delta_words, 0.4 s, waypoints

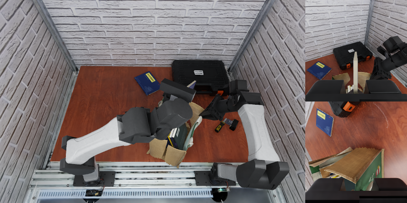R 243 696 364, -46 83 33, 68 56 -47, 11. L 102 507 303, 47 36 81, 87 -4 -49, 6. Camera 928, 1 84 54, 100 -1 0

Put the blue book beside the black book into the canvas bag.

R close 11 L right 23 down 10 near 35 tipnear 2 ccw 2 tipright 2 close 6
